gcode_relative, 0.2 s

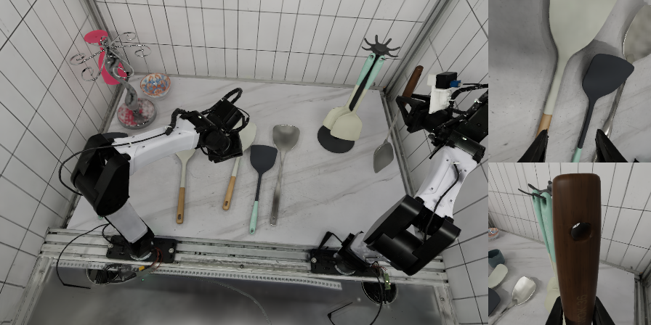R 357 -396 334, 88 42 -20, 43 -90 0, 23. L 288 52 117, 29 -31 -91, 17 -92 36, 44. Camera -190 8 867, 51 1 -86, 6 -100 3

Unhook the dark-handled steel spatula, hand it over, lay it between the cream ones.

T1 G91 G1 X-5.5 Y7.0 Z-1.2 A7.2 B-0.8 C-4.1 S0.0
T2 G91 G1 X-6.1 Y-0.7 Z7.7 A-4.0 B-3.1 C3.7 S43.9
